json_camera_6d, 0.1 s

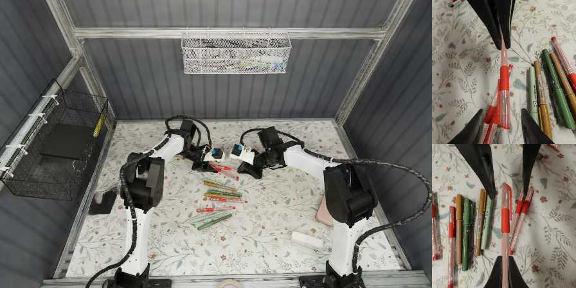R 98 103 952, -65 36 66, 23 -74 63, 8. L 1 88 976, 75 45 48, -24 87 -43, 45. Camera 877, -1 -64 -77
{"right": {"position": [0.098, 0.103, 0.952], "rotation": [-0.721, -0.567, -0.399, 0.232, -0.740, 0.632], "gripper": 0.008}, "left": {"position": [0.001, 0.088, 0.976], "rotation": [0.612, -0.212, -0.762, -0.238, 0.869, -0.434], "gripper": 0.045}}

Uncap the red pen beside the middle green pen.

{"right": {"position": [0.098, 0.105, 0.955], "rotation": [-0.720, -0.567, -0.399, 0.235, -0.741, 0.629], "gripper": 0.004}, "left": {"position": [0.008, 0.091, 0.974], "rotation": [0.614, -0.218, -0.758, -0.224, 0.873, -0.433], "gripper": 0.045}}
